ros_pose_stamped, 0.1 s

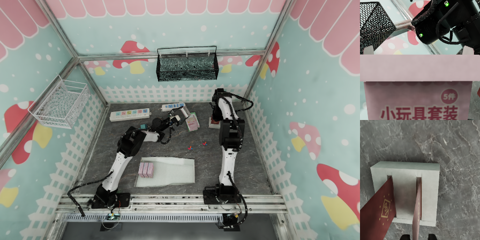R 464 -342 95, 13 -5 -99, -97 18 -13, 14. L 468 -120 180, 36 -86 36, -60 -51 -61, 65. Camera -152 -93 922, 60 0 -80, -3 -100 -2
right_pose: {position: {x: 0.4640, y: -0.3421, z: 0.0946}, orientation: {x: -0.638, y: 0.767, z: -0.059, w: 0.035}}
right_gripper: {position: 0.0142}
left_pose: {position: {x: 0.4677, y: -0.1201, z: 0.1801}, orientation: {x: 0.332, y: -0.460, z: 0.802, w: 0.186}}
left_gripper: {position: 0.0648}

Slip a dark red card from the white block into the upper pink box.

right_pose: {position: {x: 0.4640, y: -0.3421, z: 0.0946}, orientation: {x: -0.638, y: 0.767, z: -0.058, w: 0.034}}
right_gripper: {position: 0.0085}
left_pose: {position: {x: 0.4676, y: -0.1199, z: 0.1802}, orientation: {x: 0.331, y: -0.460, z: 0.802, w: 0.187}}
left_gripper: {position: 0.0607}
